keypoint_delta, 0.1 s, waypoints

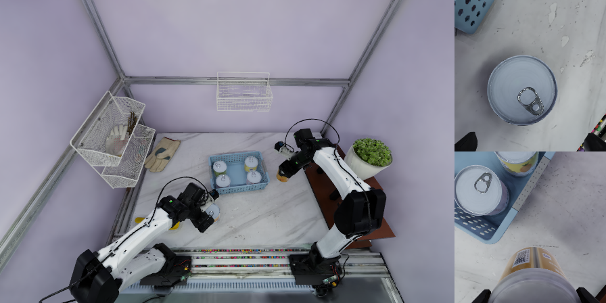R 280 719 486, -23 94 24, 74 1 67, 66. L -87 787 296, 34 91 24, 62 -3 -78, 88. Camera 892, 1 77 63, 100 -1 0

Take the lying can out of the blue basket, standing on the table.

R500500500508500507488501491 L503490504515493510510490518
